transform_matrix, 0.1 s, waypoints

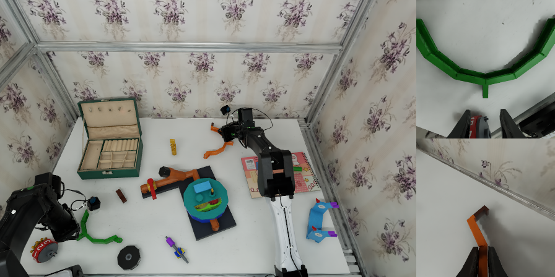R 642 -139 38, 60 53 -59, 60 -79 -11, 10. L 169 362 65, 1 1 -100, -76 -65 -1, 33. Camera -113 -62 867, 65 -1 -76, 0 -100 2
right matrix: 0.528 0.601 0.601 0.642 0.294 -0.793 0.534 -0.139 0.797 -0.105 -0.594 0.038; gripper: 0.010
left matrix: 0.648 -0.761 0.005 0.169 -0.761 -0.648 0.007 0.362 -0.002 -0.008 -1.000 0.065; gripper: 0.033

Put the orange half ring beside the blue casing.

right matrix: 0.498 0.630 0.596 0.622 0.225 -0.758 0.613 -0.147 0.837 -0.171 -0.519 0.117; gripper: 0.000
left matrix: 0.650 -0.760 0.004 0.169 -0.760 -0.650 0.008 0.362 -0.004 -0.008 -1.000 0.065
